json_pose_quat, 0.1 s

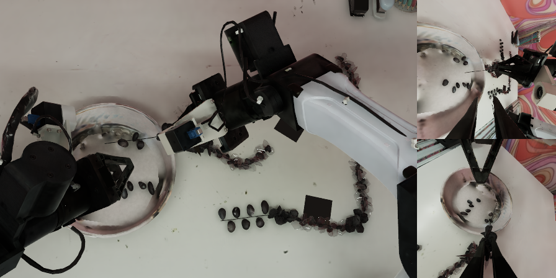R 295 -19 99, -6 73 -68, 82 42 39, 10. L 227 63 130, 54 -58 -61, 7 -70 71, 23. Camera 1 2 853, 34 -8 -94, -4 -100 7
{"right": {"position": [0.295, -0.019, 0.099], "rotation": [0.210, -0.414, -0.817, -0.343], "gripper": 0.010}, "left": {"position": [0.227, 0.063, 0.130], "rotation": [0.364, 0.888, 0.138, 0.246], "gripper": 0.023}}

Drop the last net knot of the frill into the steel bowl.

{"right": {"position": [0.294, -0.019, 0.098], "gripper": 0.000}, "left": {"position": [0.223, 0.094, 0.138], "rotation": [0.345, 0.896, 0.141, 0.241], "gripper": 0.024}}
